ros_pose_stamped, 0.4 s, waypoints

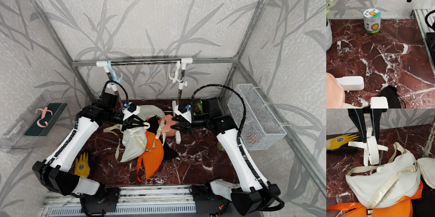R 241 -102 365, 19 91 -38, 98 -20 1, 42. L 258 55 343, -3 -91 -42, -100 2 2, 12. Camera -116 -52 897, 65 0 -76, -2 -100 -1
right_pose: {position: {x: 0.2406, y: -0.1018, z: 0.3646}, orientation: {x: -0.642, y: -0.525, z: -0.435, w: 0.350}}
right_gripper: {position: 0.0418}
left_pose: {position: {x: 0.2578, y: 0.0551, z: 0.3426}, orientation: {x: 0.593, y: -0.597, z: 0.372, w: 0.391}}
left_gripper: {position: 0.0118}

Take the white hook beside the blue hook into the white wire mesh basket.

right_pose: {position: {x: 0.2421, y: -0.0760, z: 0.3476}, orientation: {x: -0.627, y: -0.547, z: -0.410, w: 0.375}}
right_gripper: {position: 0.0415}
left_pose: {position: {x: 0.2497, y: 0.0530, z: 0.3489}, orientation: {x: 0.578, y: -0.605, z: 0.368, w: 0.406}}
left_gripper: {position: 0.0000}
